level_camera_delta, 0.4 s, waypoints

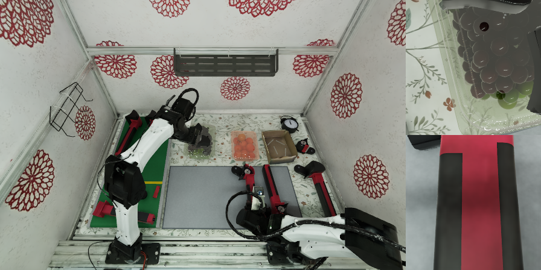R 207 859 321, 2 61 79, 100 2 -4, 36. L -82 703 560, 11 91 40, 95 2 -30, 78. Camera 892, -1 77 63, 100 1 0

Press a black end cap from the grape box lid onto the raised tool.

R499500500500501500464 L545507495498495505501
